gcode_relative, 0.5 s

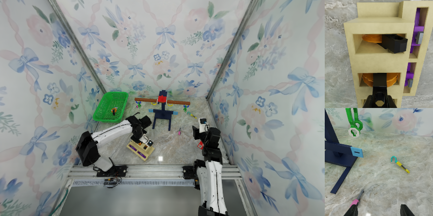R 248 -299 225, 90 15 -42, 17 -99 0, 47. L 192 110 123, -1 2 -100, -82 57 2, 16. Camera -121 -56 898, 63 0 -78, 0 -100 0

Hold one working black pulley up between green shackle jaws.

T1 G91 G1 X0.0 Y0.0 Z0.0 A0.0 B0.0 C0.0 S46.4
T2 G91 G1 X0.3 Y-0.3 Z12.9 A0.0 B0.0 C0.0 S1.2
